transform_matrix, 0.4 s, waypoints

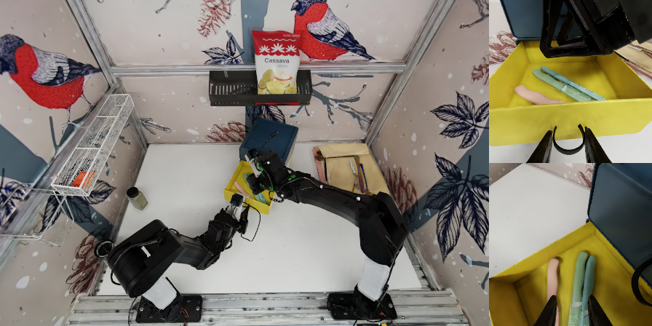R 399 34 169, 61 44 -66, 55 -83 -4, 33. L 309 67 117, 85 -45 -27, -47 -88 0, 29. Camera -125 66 884, 64 0 -77, -1 -100 0
right matrix: 0.569 0.549 0.612 0.399 0.334 -0.834 0.438 0.034 0.751 -0.045 -0.659 0.169; gripper: 0.033
left matrix: 0.240 -0.471 0.849 0.309 -0.129 -0.882 -0.452 0.067 0.962 -0.001 -0.273 0.117; gripper: 0.029

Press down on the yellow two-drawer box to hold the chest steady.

right matrix: 0.532 0.516 0.672 0.413 0.313 -0.857 0.410 -0.001 0.787 -0.008 -0.617 0.281
left matrix: 0.239 -0.472 0.849 0.309 -0.129 -0.882 -0.454 0.067 0.963 -0.001 -0.271 0.117; gripper: 0.012
